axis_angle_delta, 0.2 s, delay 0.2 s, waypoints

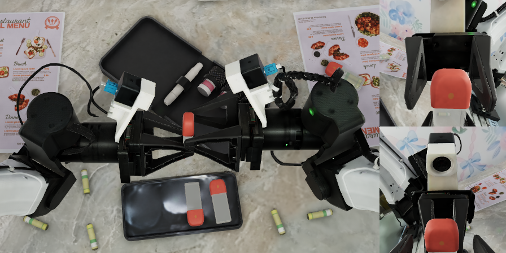R 249 -15 203, 0 100 -2, 89 -1 -46, 57. L 236 0 178, -1 -100 -1, -90 1 44, 25. Camera 3 -4 850, 36 0 -93, 0 -100 0

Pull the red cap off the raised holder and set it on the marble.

right position: 0.3 0.2 0.9; rotation: 0.41 -0.91 -0.11 2.2; gripper: 5.7
left position: 0.0 0.0 0.0; rotation: -0.01 0.99 -0.17 0.2; gripper: 0.0
